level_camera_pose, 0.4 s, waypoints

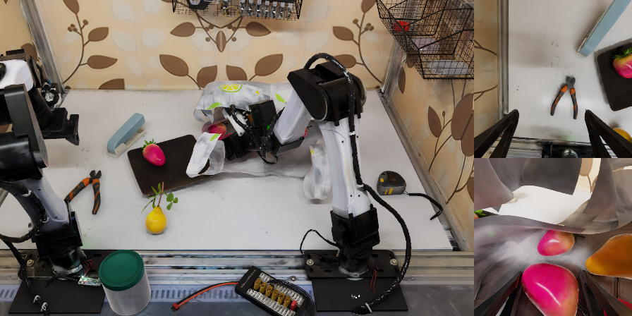R -22 731 934, -61 51 61, 71 1 71, 79. L -438 605 773, -2 95 32, 100 0 8, 92. Camera 756, 0 65 76, 100 0 0
R495683484439551561571501571079 L390651443498595532600500508092

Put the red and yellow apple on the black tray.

R494684483440552560571501570063 L391651443497595532600500507092
